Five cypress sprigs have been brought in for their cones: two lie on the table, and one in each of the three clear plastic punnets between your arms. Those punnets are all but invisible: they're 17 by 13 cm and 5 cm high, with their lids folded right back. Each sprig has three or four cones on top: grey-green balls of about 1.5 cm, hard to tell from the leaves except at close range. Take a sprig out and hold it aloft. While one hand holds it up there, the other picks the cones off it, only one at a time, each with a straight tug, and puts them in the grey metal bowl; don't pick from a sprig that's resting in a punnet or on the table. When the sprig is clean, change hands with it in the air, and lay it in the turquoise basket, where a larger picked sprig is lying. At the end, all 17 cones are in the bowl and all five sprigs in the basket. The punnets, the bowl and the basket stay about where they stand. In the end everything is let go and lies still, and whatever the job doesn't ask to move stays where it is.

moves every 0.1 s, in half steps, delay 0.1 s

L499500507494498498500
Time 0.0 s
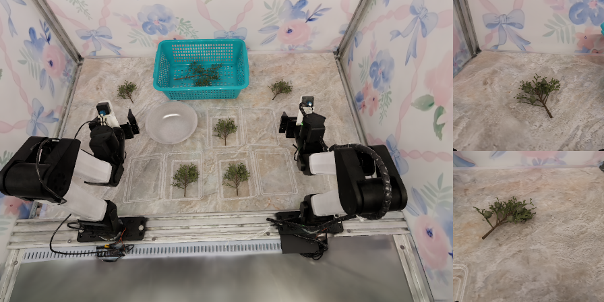C562 R564688386505536593600496496094 L408682382478517596598505521093

L500500513488498496500
L499498530476494489486
L500492546467492484486
L498500552455488480482
L498522544445488480489
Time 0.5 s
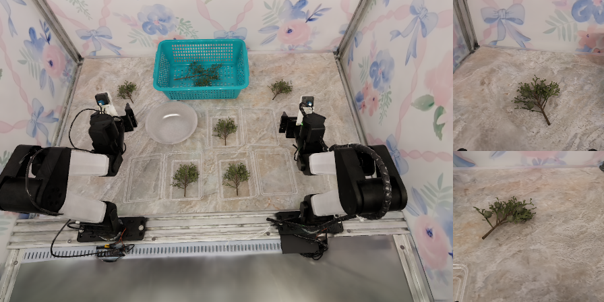C562 R564688386505536593600496496094 L408677389477526594597501524075

L496542535436488478484
L495546529433486478490
L496550528432486477484
L496548525432486477489
L495544519433486478484
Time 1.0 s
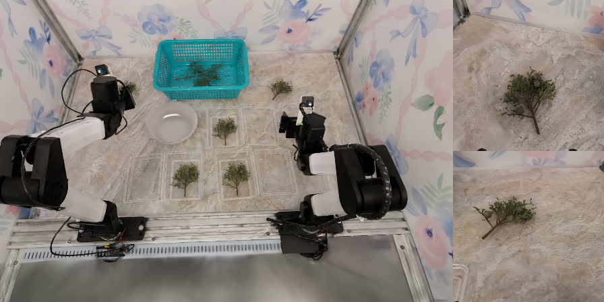C562 R564688386505536593600496496094 L409677400477553581596497529052

L494538518434486477490
L496538515434488477487
L497538510434488477492
L497548500434488477493
L499556492434486477500
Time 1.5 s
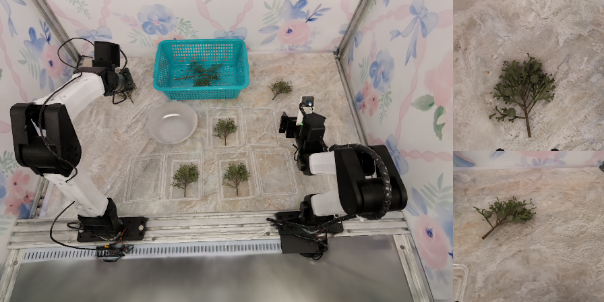C562 R564688386505536593600496496094 L409679413481581556592496538030

L500562484436486475500
L500560480439488478500
L499550472451490482500
L500542467455490485500
L500534467461492488500
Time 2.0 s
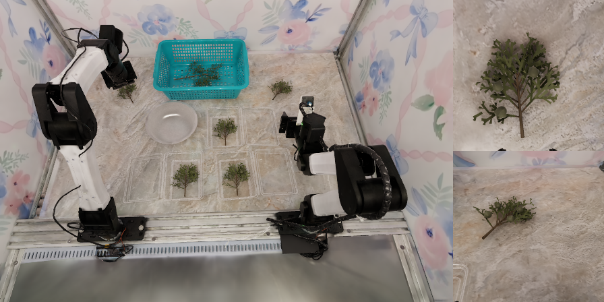C562 R564688386505536593600496496094 L409687416488594532590497544029

L500526480466492488500
L497524478472494491500
L497524475472492491500
L497524475472492491500
L498522480475494493500
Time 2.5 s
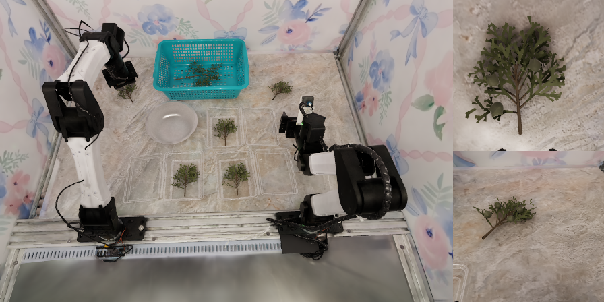C562 R564688386505536593600496496094 L409690417492598520588497547029

L496522479477494494500
L498520473477496494500
L497514475481496495500
L496512476484496498500
L494510475487496497500
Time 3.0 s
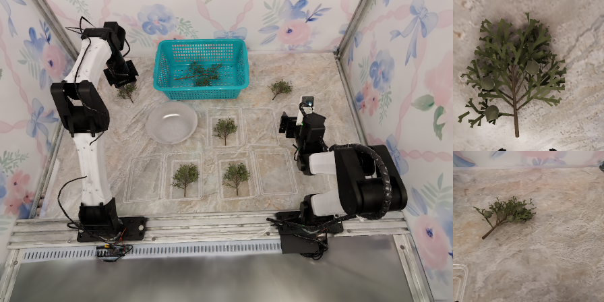C562 R564688386505536593600496496094 L409692418494599514588498548029

L494510478488496499500
L495510481488496499500
L495510481488496499500
L495508483491496498500
L496508489494498498500
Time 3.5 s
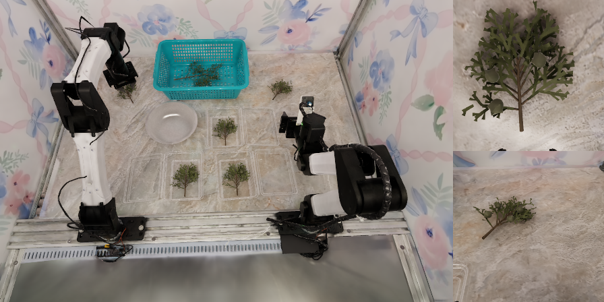C562 R564688386505536593600496496094 L409693416495599511587499549029

L499504494
L501502496
hold
hold
hold
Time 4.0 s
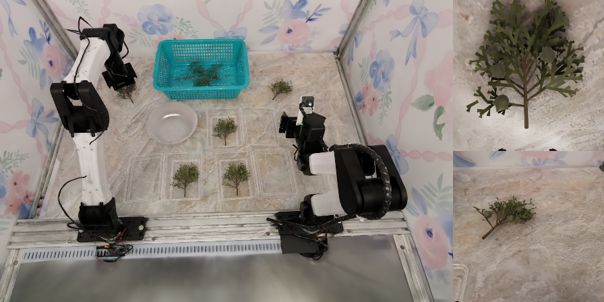C562 R564688386505536593600496496094 L409693415495600509587500549029

L500516500500498500500
L496530499
L496548499500496500500
L496546505
L496528512509496502500
L496516518512496501500
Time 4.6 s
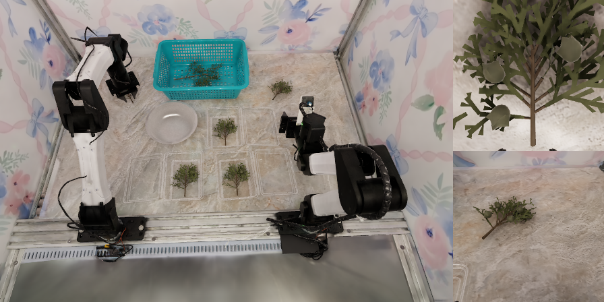C562 R564688386505536593600496496094 L409703412496600503586502550029

L496508518513498503500
L498506516512498501500
L497500513512498501500
L498492516512498501500
L496494515512500501500
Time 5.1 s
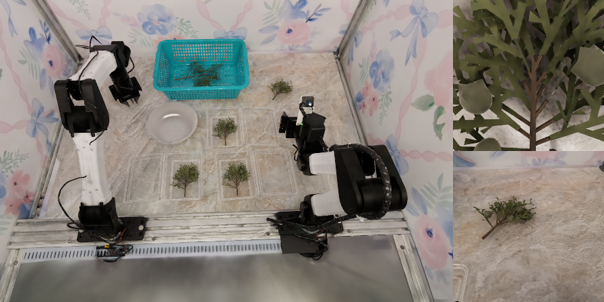C562 R564688386505536593600496496094 L409709412496600503586502551029

L497492513510500503500
L497490510510500503500
L498492509509500502500
L498494509509500502500
L497494508506500502500
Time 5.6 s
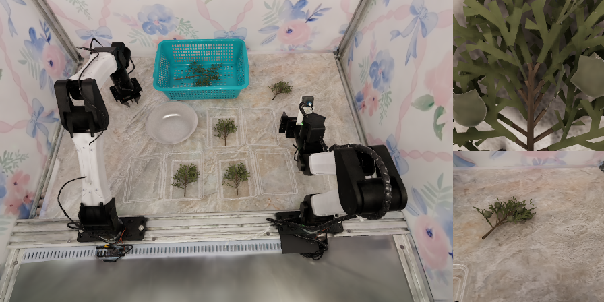C562 R564688386505536593600496496094 L409710412496600505586501552029

L498494506506500502500
L498494506
L498494506
L498494506
L496494505
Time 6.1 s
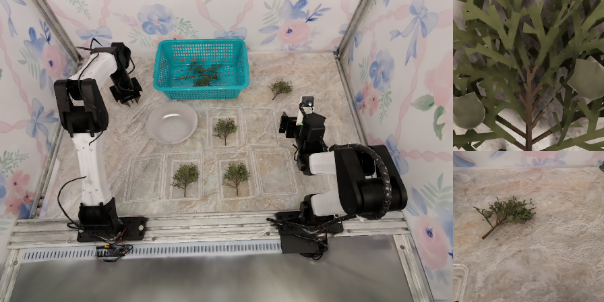C562 R564688386505536593600496496094 L409710413496600506586500552029

L498494503
L498494503
L499494502
L497494500
L498494499
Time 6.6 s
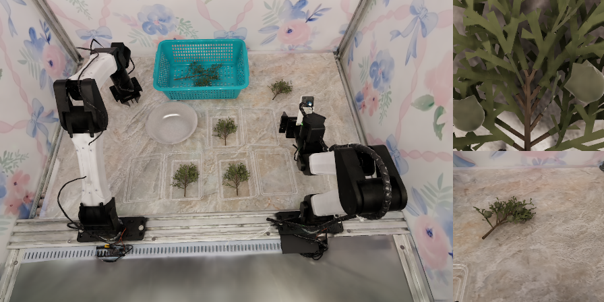C562 R564688386505536593600496496094 L409710413495600508586500552029

L498494499
L500494500500500500472
L500494500500500500472
L500496500500500500490
L500496500500500500494
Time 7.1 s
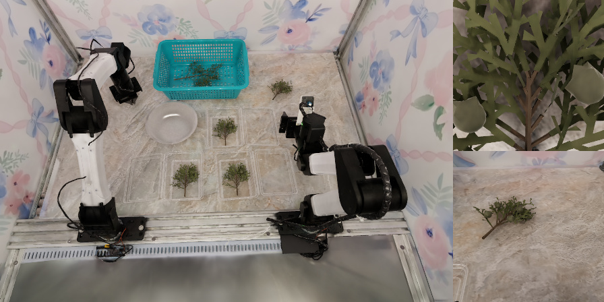C562 R564688386505536593600496496094 L408710413495600508586500552007

L500496500500500500494
L500496500500500500494
L500478503
L499460507
L497430513504500501494
L498414516510500500494
L497410510508500499494
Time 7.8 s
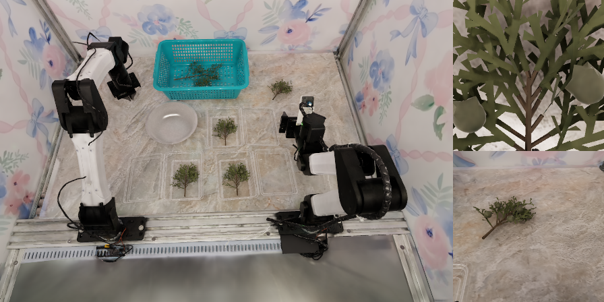C562 R564688386505536593600496496094 L408703415495599510586500552007

L499436502
L499422502510500500494
L500418500513502503494
L500400500516502502494
L501410506519502502494
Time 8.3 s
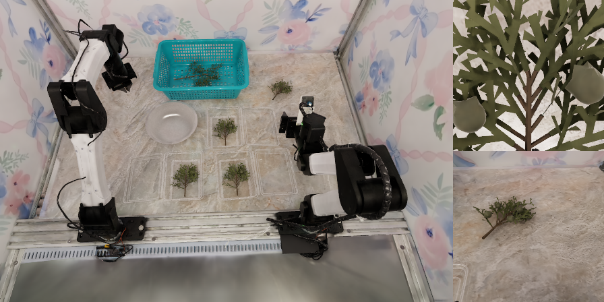C562 R564688386505536593600496496094 L408692415494599513586498552007

L511416496521512512494
L524430479520524520494
L530448468519532530494
L543456475521540534494
L540464485524540537494
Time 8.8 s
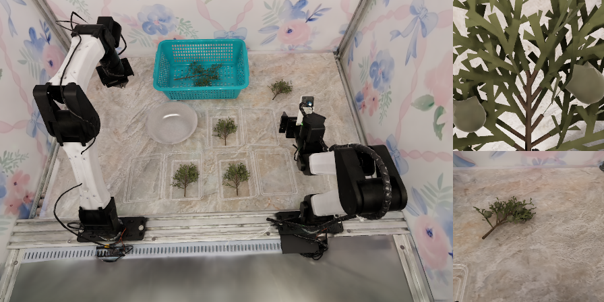C562 R564688386505536593600496496094 L411679408487597520590503544007

L533466490525540540494
L527468491526538541494
L526464490526538541494
L529460489526538541494
L530458491528538539494
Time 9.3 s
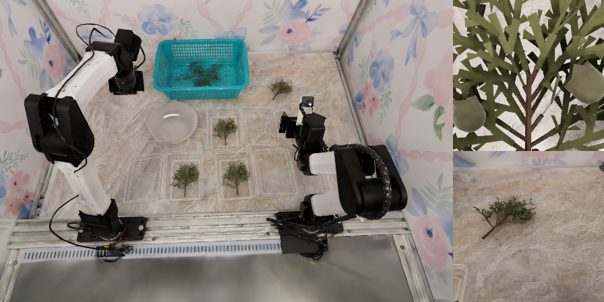C562 R564688386505536593600496496094 L419676398473591532596521520007

L530464491528538539494
L531470486525538540494
L531476486525538540494
L534478486525538540494
R499484492496500502490 L537480486526538538494
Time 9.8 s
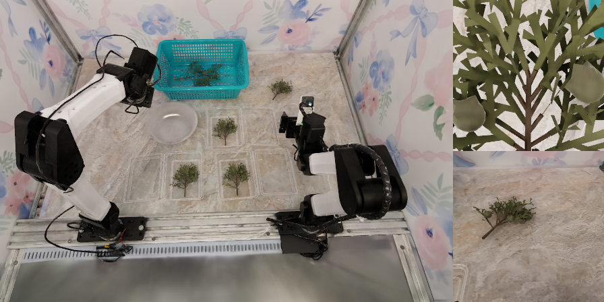C562 R564688386505536593600496496094 L426674389464580548591542498007

R498470483492498504490 L538478487526536538494
R498442470487496507471 L535478492527532534494
R496426466481496511476 L531476496525528530494
R495432458473494512488 L528478497525524527494
R491454447460494512477 L528476497523524526494
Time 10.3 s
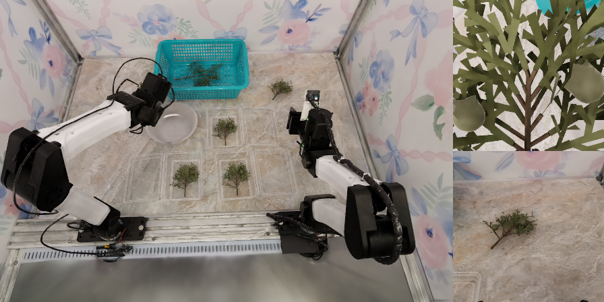C562 R564675383503535594600499497061 L432675382461567563577562481007

R484472439453494511478 L531478493521524524494
R479474433450492512488 L531480493520522523494
R484492446461494510500 L522478502519516515494
R465498444463494512491 L523480500519516515494
R443504443462494513491 L525480494519518518494
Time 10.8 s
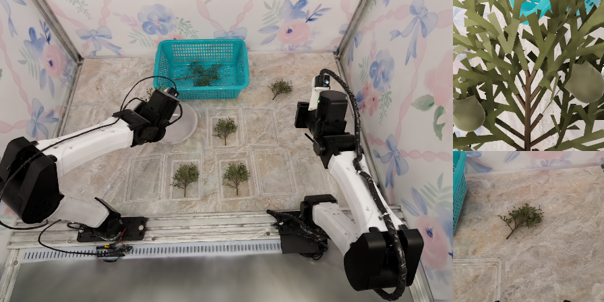C562 R562663375498551586600504500038 L437675377463558572563573474007

R427486440463494514495 L530482488520520520494
R428482446467498513500 L535482484520522520494
R433496450469504511500 L534482486520522520494
R434508451467506510500 L533480487520522520494
R462508465475510506500 L524478496517514514494
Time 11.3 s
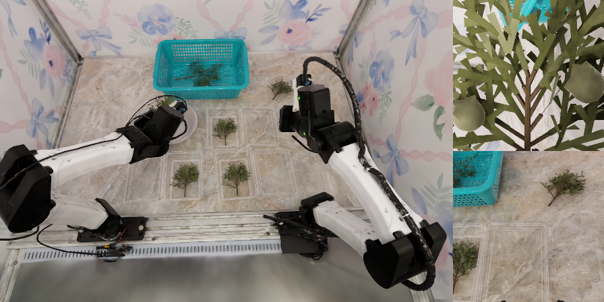C562 R544660366485566574599514508032 L441676372467549581547583469007

R463500469478510506500 L524478496519514512494
R456492468479510507500 L527480491517516514494
R434488464478506508500 L534484483518520516494
R454490474485506506500 L527482491516516512494
R460494474483508505500 L526480493517514511494
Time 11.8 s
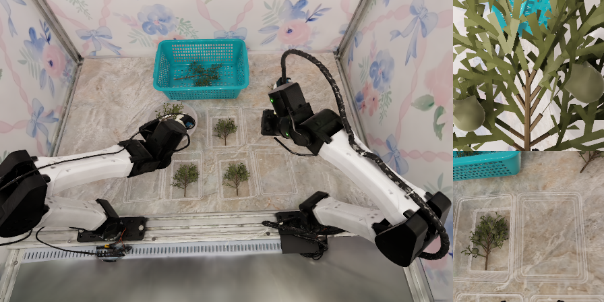C562 R531661359480575563598519508032 L445676367472541587532589468007

R454494471482508506500 L527480488516516512494
R432488467478504508500 L532482482516520515494
R451490475485506506500 L527482488515516510494
R454492474482506506500 L526482490515514510494
R451492469479506507500 L528480487517516511494
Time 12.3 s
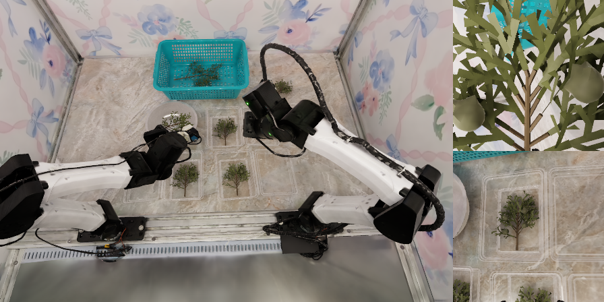C562 R519661354476581554597524506032 L449677363479535591517593468007

R430488466478502508500 L534482479517520514494
R448492472482502506500 L528482487514516508494
R451496469479502507500 L527480488515514510494
R446494465479502507500 L530478485515516510494
R425492459475498509500 L533482477517520514494
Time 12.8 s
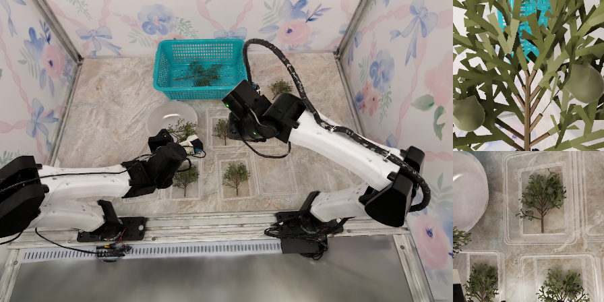C562 R507660350473585545596529503032 L453677359486529595502596471007

R446494468482500506500 L527482485514516508494
R452496470481500505500 L527480485514516508494
R457494471481502505500 L528478484513516505494
R449492471482500506500 L529482479512516507494
R460496474485498503500 L525482484512514504494
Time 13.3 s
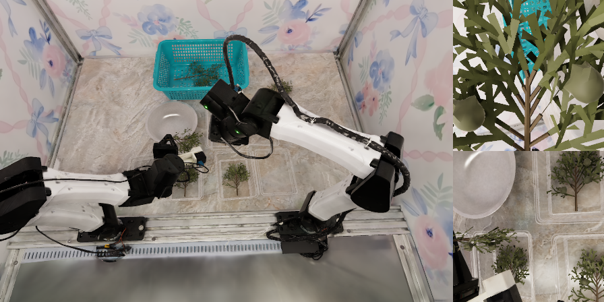C562 R493658344467588534594535501032 L458677354496523597486596477007

R470498477486500502500 L521482489510510503494
R475496480488500503500 L517484491512510501494
R476496481489500501500 L517486491510510500494
R481496482490498500500 L516488492507508501494
R482496484490498500500 L518486494507506498494
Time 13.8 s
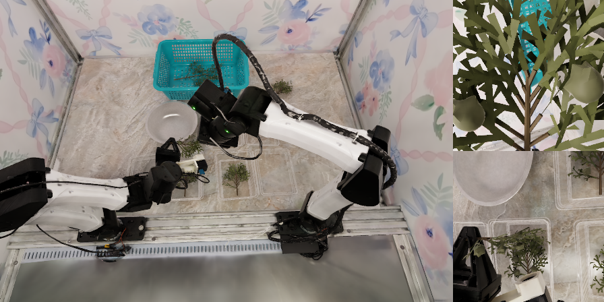C562 R487658342464589529593537499032 L460677352501520598478596481007

R487498485493498499500 L517486495507506498494
R488498486493498499500 L515488494505506497494
R485498486493498499500 L515492494507506498494
R487498487494498498500 L512494494505506497494
R491498488 L511492496505504497494
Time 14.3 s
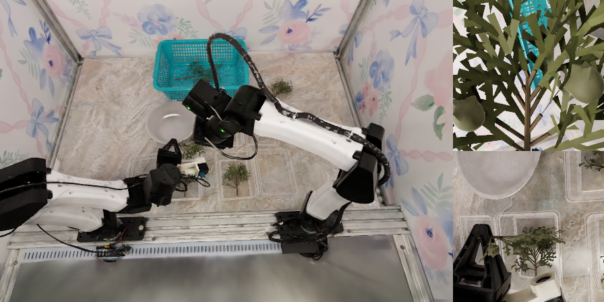C562 R484658340463589526592539499032 L461676350504519598475595483007

R497498490 L510492500504502495494
R501498493 L510492500503502492494
R502498494 L510492500503502492494
R502500494 L510492500503502492494
R501500496 L507492501503502492494
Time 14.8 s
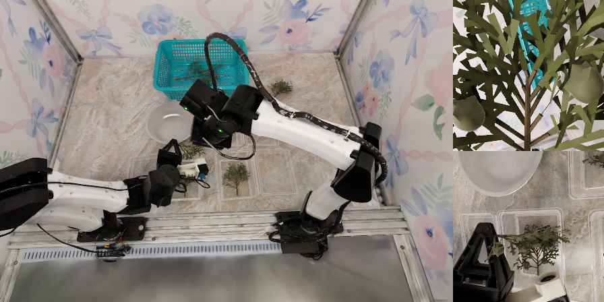C562 R483658340463590525592538499032 L461676350505518598474595484007

R501500496 L506494499502500494494
L503496500
hold
hold
hold
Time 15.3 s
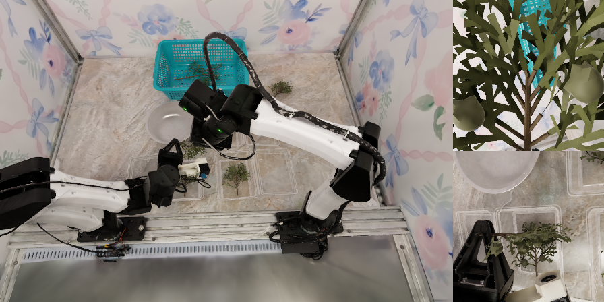C562 R484658339464590524593537499031 L462675350506517598476596485007

hold
R492514504499502502500
R485530509
R477548513
R473562515499504502500
R476556514
R476544514
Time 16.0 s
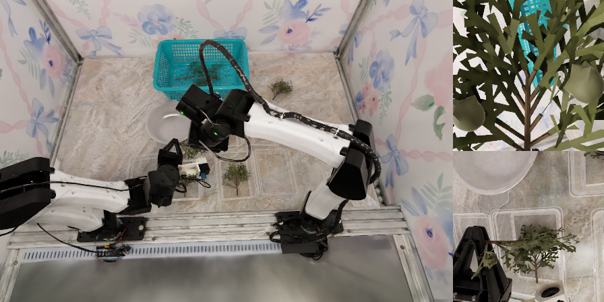C562 R481664340465591523593536497031 L462675350505516599477596485007

R476532514
R477530513
R484528510
R487528507500502500494
R489526507500502500494
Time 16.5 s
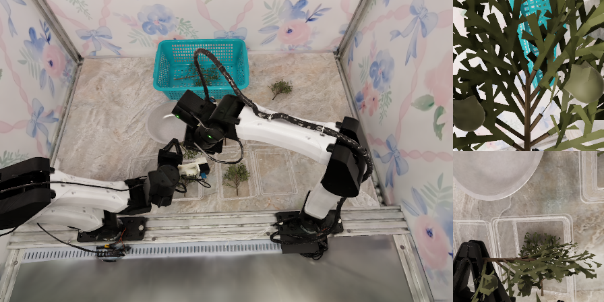C562 R478669342464590523593537496030 L462675350505516599477596485007

R488526506
R489522507
R491522505
R493522505
R496520505
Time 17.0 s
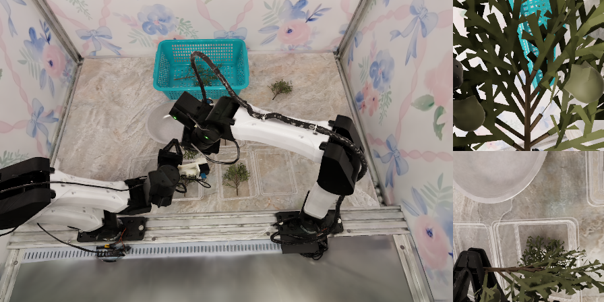C562 R476671342464590523593538496026 L462675350505517598477596485007

R499518502
R502516501
R502514501
R502514501
R502514501
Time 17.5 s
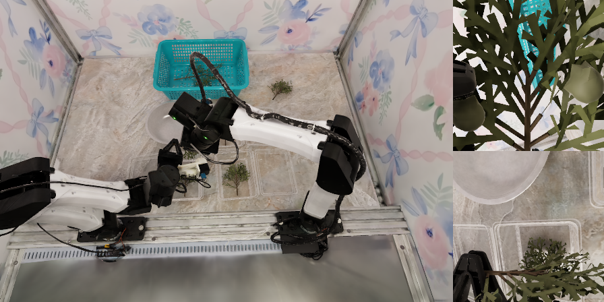C562 R475672343464590524592538496026 L462675350505517598476596485007

R502512501
R502508501
hold
hold
hold
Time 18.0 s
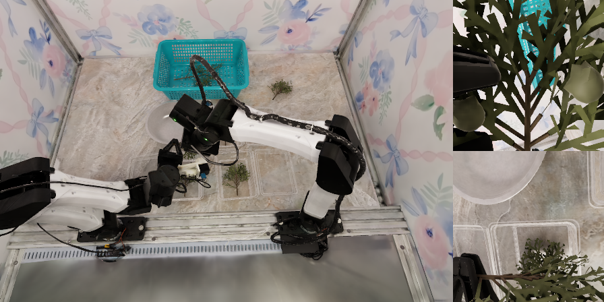C562 R475674343464590523593538496026 L462675350505517598476596485007

hold
hold
R502500501500498500474
R502500501498498499474
R510486477500500497489
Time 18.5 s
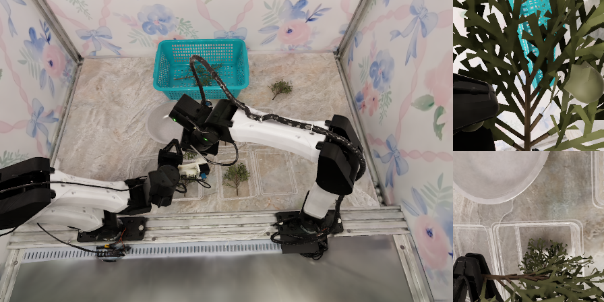C562 R475674343463590523592539496013 L462675350506517598476596485007

R515472455500498497489
R525448423498500499489
R531426395
R529420391492496504490 L495500503
R526426411493496505490 L492504504
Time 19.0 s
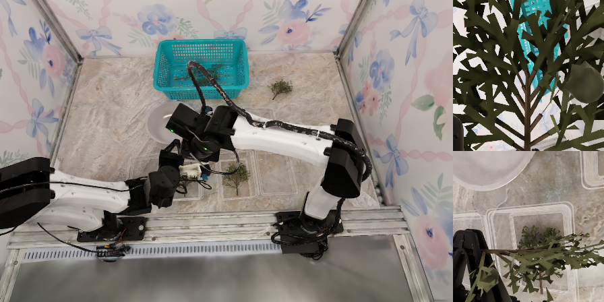C562 R477670333466591525593536497013 L464675349507516598477596486007

R521450463495504503490 L496504502
R519472489497506500490 L497504500
R512478497 L500504500
R507474498 L500504500
R504474498501502506490 L500504500
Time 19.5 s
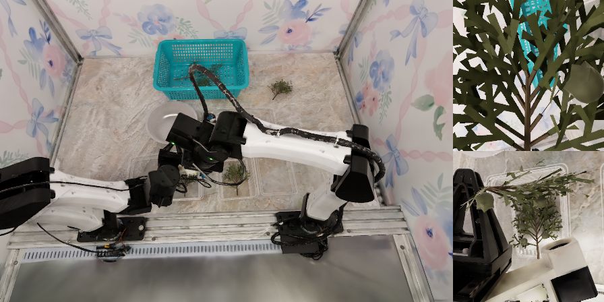C562 R479665326467592522594535497013 L463675350505516599477596485007

R503472500502502507490 L500504500
R502476501502502507490
R503480500
R500488500
R500496500
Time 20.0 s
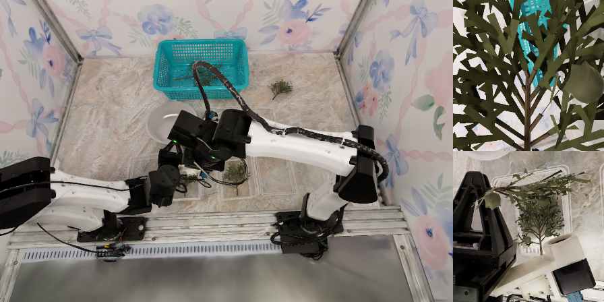C562 R480662326464591523593538496013 L463675350505516599477596485007

hold
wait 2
R501502528502494497490
R501502557505490497490
R500502581508484496490
R498510593508480493490
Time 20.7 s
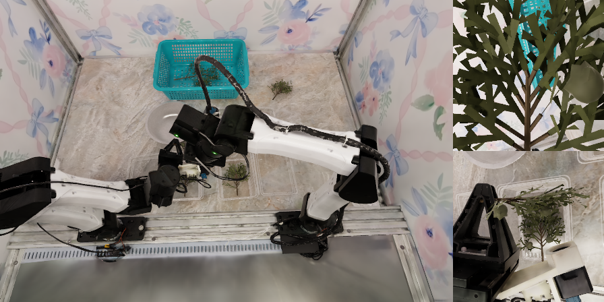C562 R480660330464590525592538497013 L463675350506517598476596485007

R491518589508474493490
R485518564505474494490
R473518563507474498490
R463520567508472499490
R457522581510472500490
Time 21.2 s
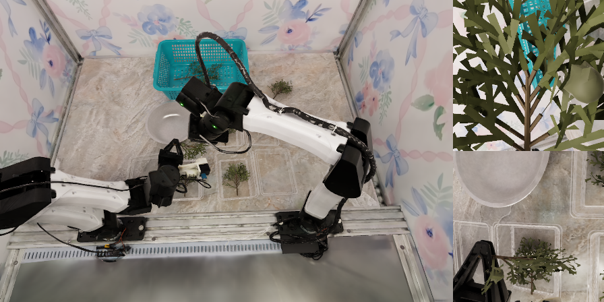C562 R481661346465590527594534507013 L463675350506517598476596485007

R464522568508478499490
R453526563508476499490
R443528560510474500490
R432534571512474501490
R448534561509480502490
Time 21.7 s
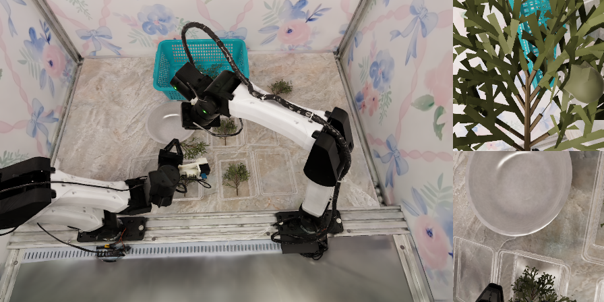C562 R474664358464589529593531520013 L463675350506517598477596485007

R444536558509480502490
R438534556510480503490
R424536565512478504490
R438538553509482502490
R441546553509480502490
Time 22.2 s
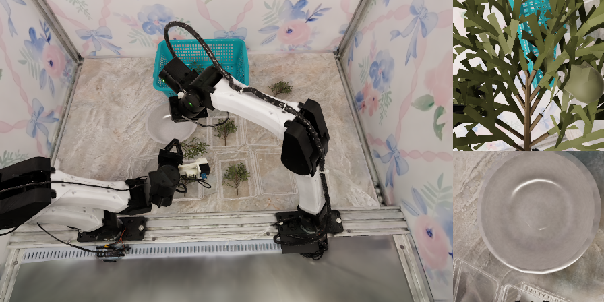C562 R463670369461587531590529532013 L463675350506517598477596485007

R442550554509480502490
R433554562512478501490
R444550552509482502490
R451564546508480499490
R455572541507480498490
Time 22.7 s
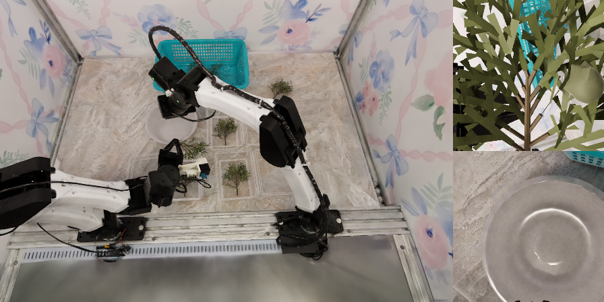C562 R454676377460586532587526541013 L463675350506517598477596485007

R449582546508478496490
R460570538507482498490
R471576531505482497490
R479570524504484498490
R479572524504484498490
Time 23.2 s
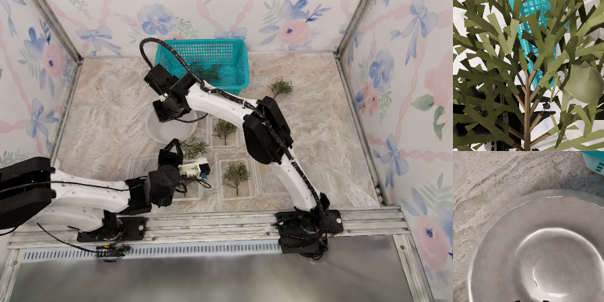C562 R448687382460586532583520551013 L463675350506517598477596485007

R481572521501486498490
R485570519500488497490
R488562516500490497490
R488554516500490500490
R488548516500492500490
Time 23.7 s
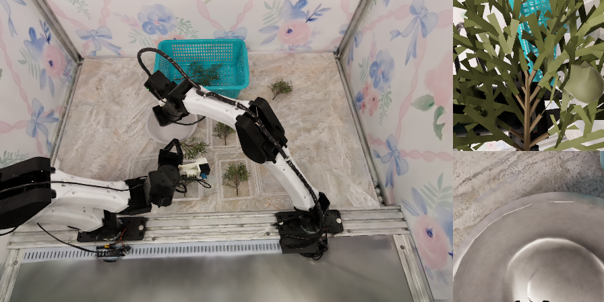C562 R447694383461586532582517555013 L463675350506517598477596485007

R488546516500492500490
R489544514499494502490
R490544513499494502490
R490544513499494502490
R493544512499494502490
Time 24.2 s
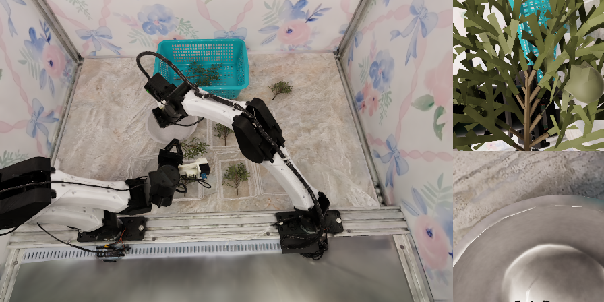C562 R445697384460586532580516558013 L463675350506517598477596485007

R494546511497494500490
R495542509497494500490
R497540508
R498540509
R498540509
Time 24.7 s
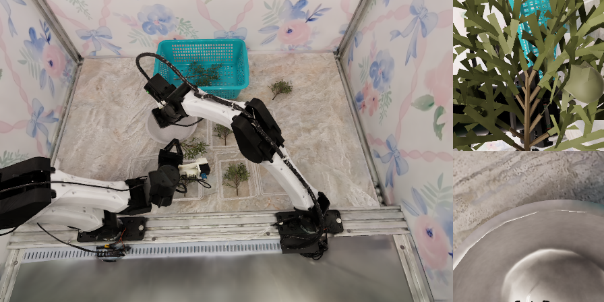C562 R445698384460586532579515559013 L463675350506517598477596485007

R499536507
R500524503
R500510497
R498500496
hold
